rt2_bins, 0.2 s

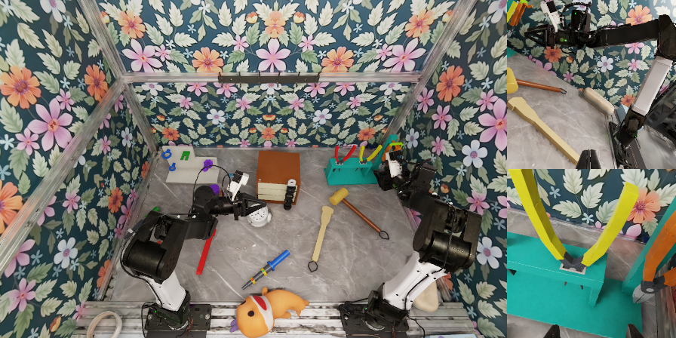R 487 -444 140, 88 16 -44, 23 -97 11, 44. L 289 43 216, 1 -100 5, -83 2 56, 0. Camera -119 66 889, 64 1 -77, 0 -100 -1

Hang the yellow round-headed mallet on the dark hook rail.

0 121 140 122 120 153 136 137 128 128 128 128 128 128 255
